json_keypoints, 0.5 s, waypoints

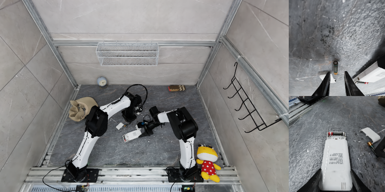R 261 -29 18, -27 80 -53, 93 35 6, 53. L 338 52 38, -13 14 -98, -77 -64 1, 27. Camera -127 -60 893, 64 -1 -77, 0 -100 1
{"right": {"points": [293.5, -125.9, 81.6, 226.9, -42.2, 16.0, 295.1, -16.5, 20.2]}, "left": {"points": [354.2, 34.5, 155.5, 320.2, 36.7, 38.1, 356.8, 66.9, 37.6]}}

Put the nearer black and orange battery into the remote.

{"right": {"points": [285.2, -132.0, 69.9, 221.6, -48.7, 4.1, 278.8, -27.9, 3.2]}, "left": {"points": [355.1, 34.2, 149.8, 320.8, 37.2, 32.4, 358.0, 67.9, 32.2]}}
